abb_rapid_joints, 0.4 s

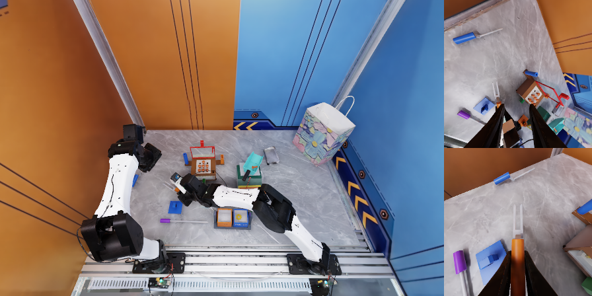R joints 64 136 101 -6 3 5, 284 256 65, 38 66 -65, 85 -52 -3, 17. L joints 10 83 82 -59 8 -47, 350 346 236, 51 -4 -86, 71 -55 44, 38. Camera -124 54 879, 64 1 -76, 1 -100 0
T_ROB_R: MoveAbsJ [64.2,136.0,101.3,-6.1,2.6,5.1], vmax, fine, tool0;
T_ROB_R: g_MoveTo 17.5;
T_ROB_L: MoveAbsJ [10.4,83.4,81.9,-59.3,8.1,-47.2], vmax, fine, tool0;
T_ROB_L: g_MoveTo 38.2;

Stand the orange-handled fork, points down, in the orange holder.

T_ROB_R: MoveAbsJ [72.6,131.5,116.9,-47.2,34.8,47.6], vmax, fine, tool0;
T_ROB_R: g_MoveTo 0.0;
T_ROB_L: g_MoveTo 37.8;
